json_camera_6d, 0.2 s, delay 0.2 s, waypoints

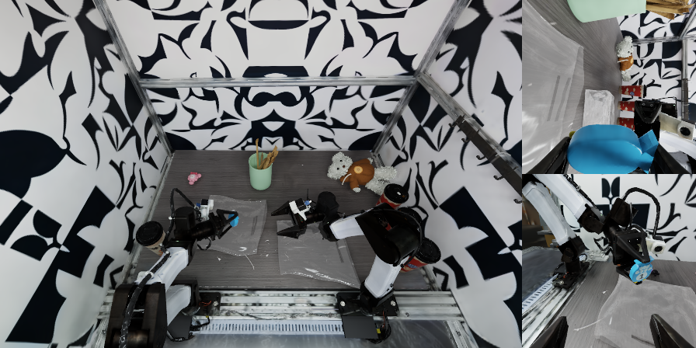R 58 175 785, -97 19 -14, -24 -76 61, 70. L -107 171 834, 81 -21 55, 31 -65 -70, 65. Camera 895, 0 -62 -78
{"right": {"position": [0.058, 0.175, 0.785], "rotation": [-0.006, -0.624, -0.781, -0.237, -0.758, 0.607], "gripper": 0.070}, "left": {"position": [-0.107, 0.171, 0.834], "rotation": [-0.502, -0.734, 0.457, 0.308, -0.646, -0.699], "gripper": 0.065}}

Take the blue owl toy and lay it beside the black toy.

{"right": {"position": [0.072, 0.175, 0.778], "rotation": [-0.004, -0.616, -0.788, -0.248, -0.763, 0.597], "gripper": 0.071}, "left": {"position": [-0.167, 0.173, 0.880], "rotation": [-0.581, -0.708, 0.402, 0.550, -0.706, -0.446], "gripper": 0.055}}
